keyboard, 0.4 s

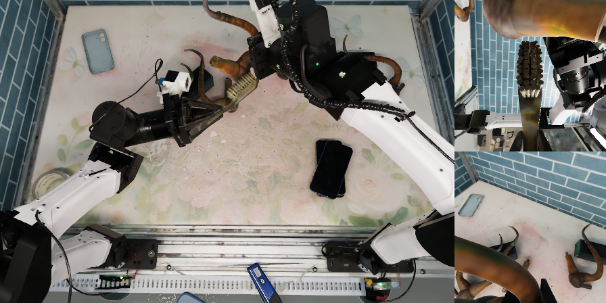R 49 541 427, -42 53 74, 87 0 49, 20. L -29 567 281, 98 -9 18, -11 -99 10, 14. Camera 843, -1 94 34, 100 1 0

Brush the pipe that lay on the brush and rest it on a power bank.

R> r1 x20 L> w1 x14
